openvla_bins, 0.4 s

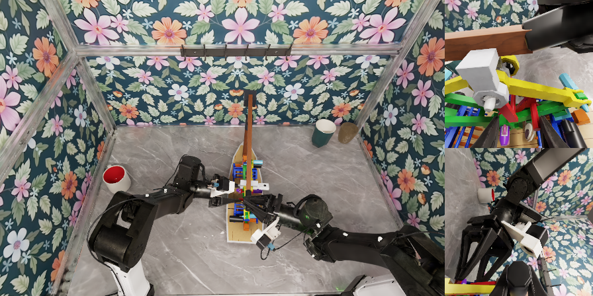R 75 158 758, -94 -30 19, 4 -62 -78, 18. L 49 151 853, 97 14 19, -7 94 -34, 45. Camera 900, 0 -63 -78

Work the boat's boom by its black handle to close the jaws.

128 128 128 129 128 128 12 129 119 128 90 127 131 122
